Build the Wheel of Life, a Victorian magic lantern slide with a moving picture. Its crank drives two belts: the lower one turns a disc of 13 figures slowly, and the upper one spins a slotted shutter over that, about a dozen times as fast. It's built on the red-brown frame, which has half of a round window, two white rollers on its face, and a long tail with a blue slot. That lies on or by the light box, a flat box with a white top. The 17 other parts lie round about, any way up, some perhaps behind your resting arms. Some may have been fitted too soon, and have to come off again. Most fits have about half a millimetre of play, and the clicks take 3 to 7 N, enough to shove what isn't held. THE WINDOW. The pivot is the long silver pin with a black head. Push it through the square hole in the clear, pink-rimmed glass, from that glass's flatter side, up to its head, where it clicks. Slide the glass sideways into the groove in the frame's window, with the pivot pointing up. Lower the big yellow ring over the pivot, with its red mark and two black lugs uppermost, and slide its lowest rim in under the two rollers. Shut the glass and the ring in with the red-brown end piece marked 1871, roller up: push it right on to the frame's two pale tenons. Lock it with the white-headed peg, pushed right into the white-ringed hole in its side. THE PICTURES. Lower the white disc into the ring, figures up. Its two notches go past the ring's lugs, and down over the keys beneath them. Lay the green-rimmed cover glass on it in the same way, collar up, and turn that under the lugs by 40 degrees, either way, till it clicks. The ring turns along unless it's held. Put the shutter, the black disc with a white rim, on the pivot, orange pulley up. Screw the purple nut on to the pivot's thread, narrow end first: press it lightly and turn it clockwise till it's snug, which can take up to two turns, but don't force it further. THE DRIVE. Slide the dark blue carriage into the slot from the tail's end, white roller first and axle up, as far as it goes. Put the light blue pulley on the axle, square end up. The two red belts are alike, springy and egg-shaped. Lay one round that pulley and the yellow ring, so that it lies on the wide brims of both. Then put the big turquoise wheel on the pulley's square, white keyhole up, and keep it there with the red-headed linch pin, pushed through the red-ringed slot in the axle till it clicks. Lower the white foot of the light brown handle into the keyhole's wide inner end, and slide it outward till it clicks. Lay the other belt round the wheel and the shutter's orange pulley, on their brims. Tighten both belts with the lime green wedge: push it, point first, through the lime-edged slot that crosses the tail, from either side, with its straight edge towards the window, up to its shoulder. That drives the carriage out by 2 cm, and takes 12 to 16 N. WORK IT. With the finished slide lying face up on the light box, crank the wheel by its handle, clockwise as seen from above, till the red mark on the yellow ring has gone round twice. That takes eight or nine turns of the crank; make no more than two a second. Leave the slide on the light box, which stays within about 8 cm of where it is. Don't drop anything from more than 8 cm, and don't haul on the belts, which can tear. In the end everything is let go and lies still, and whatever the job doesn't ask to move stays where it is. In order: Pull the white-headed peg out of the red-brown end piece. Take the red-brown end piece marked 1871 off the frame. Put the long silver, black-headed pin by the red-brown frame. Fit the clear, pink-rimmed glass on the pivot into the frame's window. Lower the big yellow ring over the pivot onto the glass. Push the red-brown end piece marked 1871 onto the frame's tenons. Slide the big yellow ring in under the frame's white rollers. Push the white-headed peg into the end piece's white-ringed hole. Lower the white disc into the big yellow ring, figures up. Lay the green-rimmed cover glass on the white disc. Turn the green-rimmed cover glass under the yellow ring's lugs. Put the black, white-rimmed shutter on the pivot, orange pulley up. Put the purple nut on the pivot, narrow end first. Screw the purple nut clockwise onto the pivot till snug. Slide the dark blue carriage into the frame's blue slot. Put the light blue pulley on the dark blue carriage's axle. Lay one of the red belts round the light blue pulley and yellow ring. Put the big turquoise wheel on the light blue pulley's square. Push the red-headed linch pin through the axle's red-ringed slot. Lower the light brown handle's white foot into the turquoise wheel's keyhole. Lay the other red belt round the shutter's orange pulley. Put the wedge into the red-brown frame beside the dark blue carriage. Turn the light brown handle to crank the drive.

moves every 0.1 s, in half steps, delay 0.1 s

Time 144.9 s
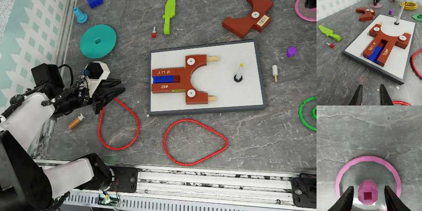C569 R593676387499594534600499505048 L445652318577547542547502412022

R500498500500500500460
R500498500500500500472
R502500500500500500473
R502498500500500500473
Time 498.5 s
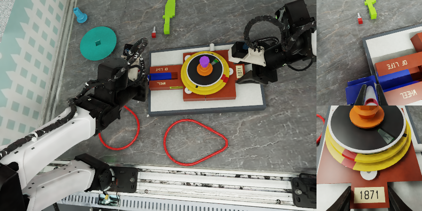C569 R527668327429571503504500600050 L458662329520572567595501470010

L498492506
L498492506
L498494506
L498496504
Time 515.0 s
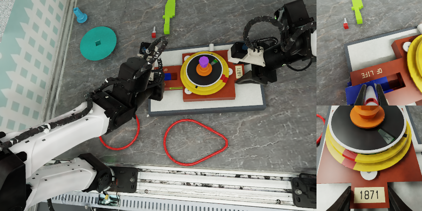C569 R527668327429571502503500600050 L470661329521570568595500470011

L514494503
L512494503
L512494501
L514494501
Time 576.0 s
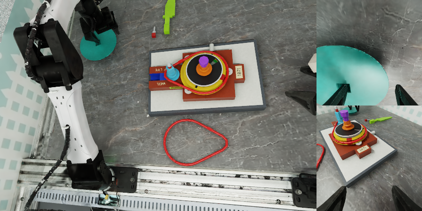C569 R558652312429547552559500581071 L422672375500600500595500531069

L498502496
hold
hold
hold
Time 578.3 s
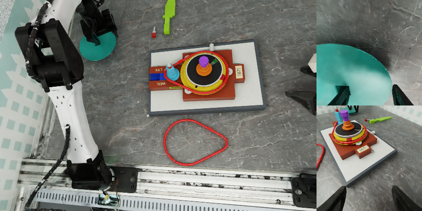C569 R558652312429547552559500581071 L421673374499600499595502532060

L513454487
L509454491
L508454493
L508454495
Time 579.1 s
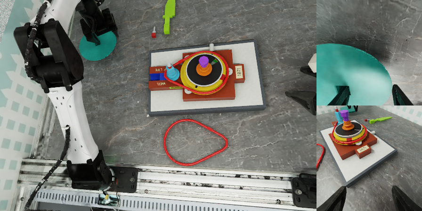C569 R558652312429547552559500581071 L423668372499600499595502532060

L500492502
L500506502
L500508502
L500508504
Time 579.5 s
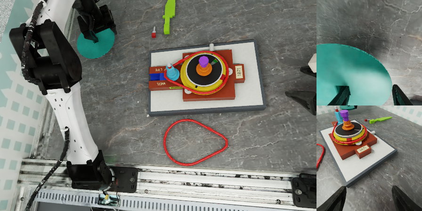C569 R558652312429547552559500581071 L423666372498600501595501532060

L500510504
L500508504
L500508502
L500510502
L500510502
L500510502
L500510502
L500510500
L500510500
L500510500
L500506500
hold
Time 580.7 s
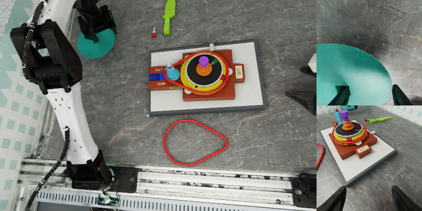C569 R558652312429547552559500581071 L423667372498600500595501532060

hold
hold
R490482525493506515500 L524482504508504493500
R481464547486512527500 L549464509517506489500
R472454562477516540495 L573452511529514482500
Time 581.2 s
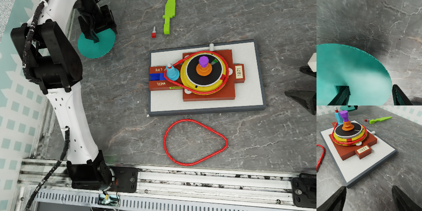C569 R557653313428547551560506580071 L424667373500600501595500531060

R473442570477518546495 L585436510541520477500
R471440568475518548495 L583416512550524473500
R470440564473514550500 L577406519558526470500
R468438564473512550500 L573410519558528472500
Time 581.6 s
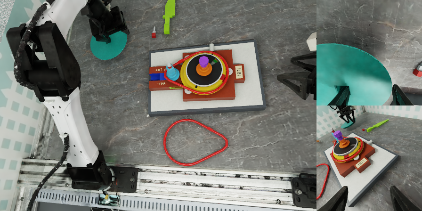C569 R552648322424540551563530571065 L437664370511598514597486522060

R468438564475510548500 L573418517556528472500
R468438560475508546494 L577424517554530474500
R468438558475506544494 L579424517554532474500
R470438558475504544495 L579418517554534474500
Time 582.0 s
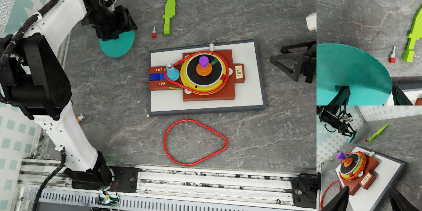C569 R548644330419531549558554561059 L446659368524593528596473507060

R470440558475504542500 L579414517556534474500
R470442556475502542500 L577410515558534474500
R470440554475502542500 L577410513560536474500
R470440554473500540494 L577408513560536474500
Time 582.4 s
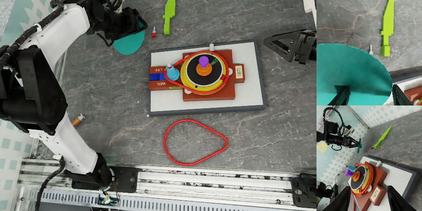C569 R543639338415523547547574548057 L456654366537584539593464490060

R472440554473498540494 L579406513562538474500
R472442554475498538495 L579402513562538474500
R471448552474496536500 L579400511564538474500
R471450550474496534500 L579396509564540474500
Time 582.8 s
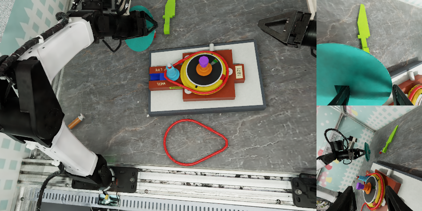C569 R539635346411515544532589534050 L466651365551573546586458471060

R471448552474494532500 L578394505566540473500
R473448552476494532500 L578392503566540473500
R473448552476494530500 L578390501568540475500
R471452550474494530500 L576388499568542475500
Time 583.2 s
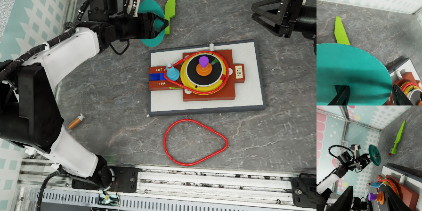C569 R534631354408508539517597519050 L475647364564560548577457453060

R471452550474492530500 L576386497570542475500
R471450550474492530500 L574386493570542475500
R473450550472492530500 L571392489570542475500
R484458533481494521500 L571400485566542475500
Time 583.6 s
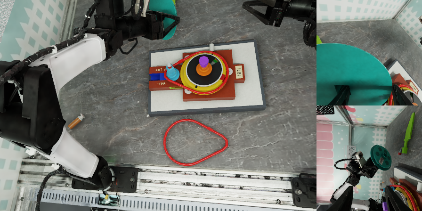C569 R530627362406502535502600502050 L485641363576545548564461434060

R491466519493498513500 L569408483565540478500
R498474506501500508500 L567420483561540480500
R500478506506502504500 L565434482559540482500
R500478506508502503500 L563438482557538482500
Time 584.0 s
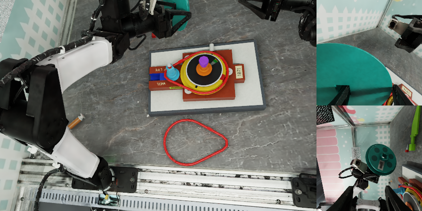C569 R529625364406499533497600495050 L494635361585531542550470419060

R501480508510502501500 L563434482559538480500
R500482506508502501500 L561426484559536480500
R500488506506502502500 L555420486559534480500
R500496504 L547414491557530482500
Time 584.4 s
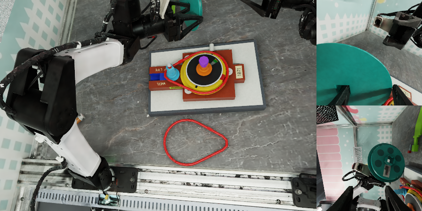C569 R529623364406497533497600498050 L503636359592522533537477410060

L532414494551522483500
L526418492547520485500
R500502504 L524426492545518485500
L526432492543518487500
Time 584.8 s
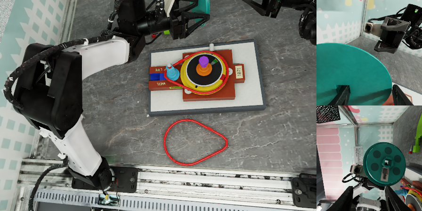C569 R529623364406497533496600499050 L506632359595516528531484406060

L526434492543518487500
L525436490541518487500
L523434490543518485500
L517436491539516487500
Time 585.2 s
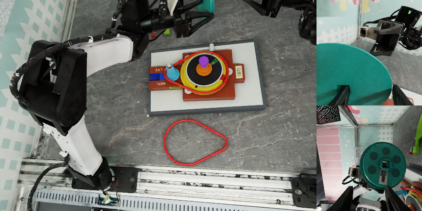C569 R529623364406497534496600499050 L509630359596512524525489404060

L511440491535512488500
L507442491533510490500
L506444494533510490500
L506446494531508490500
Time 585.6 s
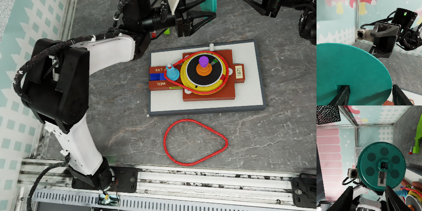C569 R529623364406497534496600499050 L510630358597511522523491403060

L506446494531508490500
L506450496527506490500
L504460496522504493500
L502472498516502495500
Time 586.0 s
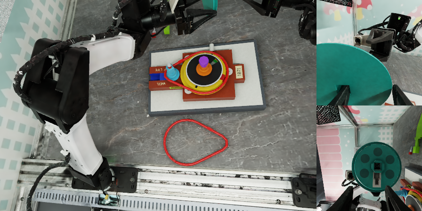C569 R529623364406497534496600499050 L511625358598505520520499402060

L500482498510500497500
L500490500
L500494500
L500496500
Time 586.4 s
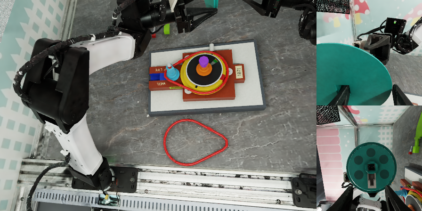C569 R529623365406497534496600498050 L511624358598503519519503402060

hold
L498496502
L498496502
hold
L498496500
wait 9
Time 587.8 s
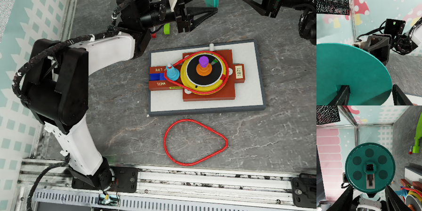C569 R529623365406497534496600498050 L511623358598503519519504402060

L500504500
hold
R482500507502500500500
R465502516504500498500
R451502521
R451504521504502498500
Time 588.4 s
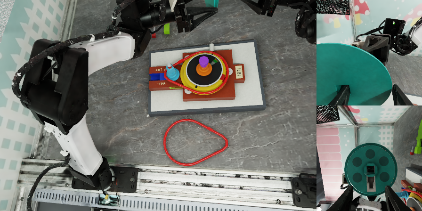C569 R524622366405497532496600500050 L511623358598503520519504402060

R469504518
R479506517
R485504517
R489502515
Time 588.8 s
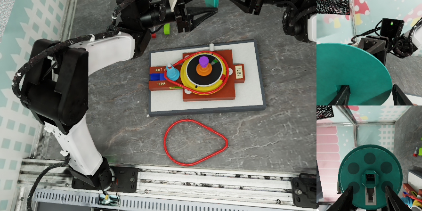C569 R518623368405497533497600500050 L511623358598503520519504402060

R487502511
R487502509504502500500
R489502509
R487502509
